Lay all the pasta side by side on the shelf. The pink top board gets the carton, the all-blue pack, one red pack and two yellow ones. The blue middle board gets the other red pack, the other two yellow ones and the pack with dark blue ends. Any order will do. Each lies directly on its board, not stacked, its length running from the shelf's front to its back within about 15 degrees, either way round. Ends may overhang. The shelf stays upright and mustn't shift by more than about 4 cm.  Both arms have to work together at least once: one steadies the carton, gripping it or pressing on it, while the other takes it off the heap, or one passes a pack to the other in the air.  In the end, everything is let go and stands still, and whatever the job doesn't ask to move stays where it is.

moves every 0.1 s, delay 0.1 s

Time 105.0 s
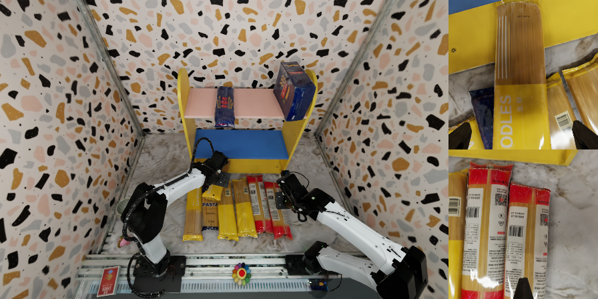C550 R567693338498585552600498507000 L499701367516583553597498474094

L496507491494501502500
L496506492495501501500
L497505495496500501500
L498503497
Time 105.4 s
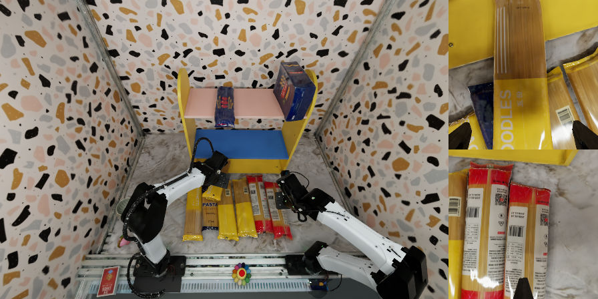C550 R567693338498585552600498507000 L498702365515585550596498473094

L499502498
hold
hold
hold
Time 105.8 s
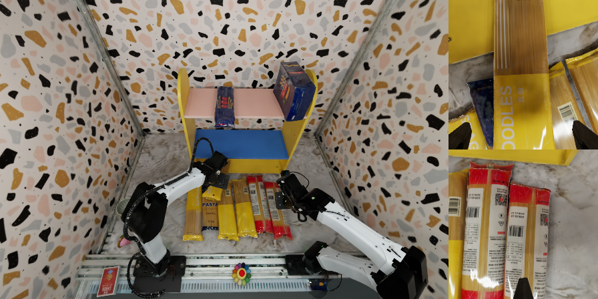C550 R567693338498585552600498507000 L497703364515586548596499473094

R503508494498501500500
R508525482496504500500
R513541470494506500500
R514540471494507500500
R509522484496506501500
